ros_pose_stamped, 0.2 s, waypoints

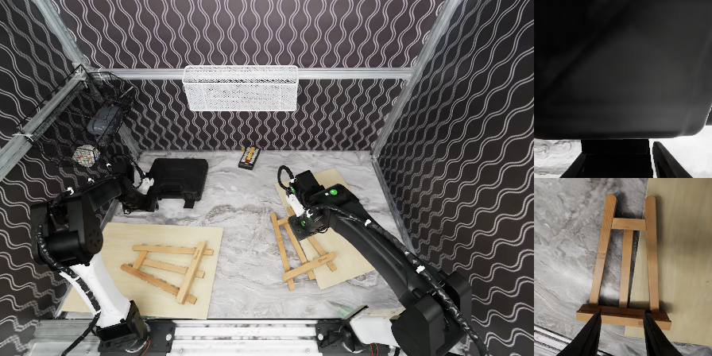R 260 -167 160, 23 11 -97, 43 -90 0, 40. L 420 400 23, 28 -2 -96, -2 -100 2, 52. Camera -56 -62 800, 63 0 -78, 0 -100 0
right_pose: {position: {x: 0.2596, y: -0.1669, z: 0.1602}, orientation: {x: -0.968, y: -0.216, z: -0.123, w: 0.030}}
right_gripper: {position: 0.0396}
left_pose: {position: {x: 0.4201, y: 0.3999, z: 0.0233}, orientation: {x: 0.990, y: -0.010, z: 0.140, w: 0.010}}
left_gripper: {position: 0.0524}

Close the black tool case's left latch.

right_pose: {position: {x: 0.2594, y: -0.1672, z: 0.1603}, orientation: {x: -0.968, y: -0.216, z: -0.124, w: 0.029}}
right_gripper: {position: 0.0399}
left_pose: {position: {x: 0.4349, y: 0.4036, z: 0.0387}, orientation: {x: 0.984, y: -0.015, z: 0.178, w: 0.001}}
left_gripper: {position: 0.0538}
